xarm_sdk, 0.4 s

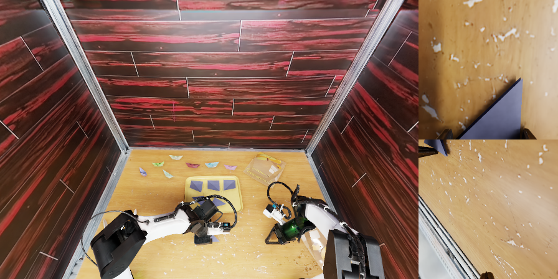R 180 -216 82, -20 69 -70, 27 -65 -71, 0. L 211 23 15, 5 -29 -95, -100 -7 -3, 47. Camera -57 -1 888, 70 4 -71, 4 -100 -1
right.set_servo_cartesian([179.6, -216.0, 82.0, -134.3, -3.0, 19.5])
right.set_gripper_position(0)
left.set_servo_cartesian([210.8, 22.6, 15.1, -178.4, -17.3, -86.2])
left.set_gripper_position(452)

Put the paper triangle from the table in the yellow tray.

right.set_servo_cartesian([179.3, -215.9, 82.1, -134.3, -3.0, 19.5])
left.set_servo_cartesian([209.8, 22.6, 27.4, -177.3, -18.4, -86.7])
left.set_gripper_position(352)
